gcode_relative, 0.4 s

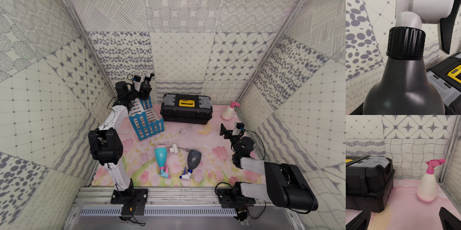R 376 -325 179, 100 0 -2, 0 -100 0, 94. L 587 241 332, 82 -57 -11, -58 -81 -12, 65. Camera -46 61 801, 64 0 -77, 0 -100 0

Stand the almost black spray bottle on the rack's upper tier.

T1 G91 G1 X0.0 Y0.0 Z0.0 A0.0 B0.0 C0.0 S93.8
T2 G91 G1 X-0.7 Y44.5 Z16.1 A-6.7 B-4.1 C3.4 S54.5
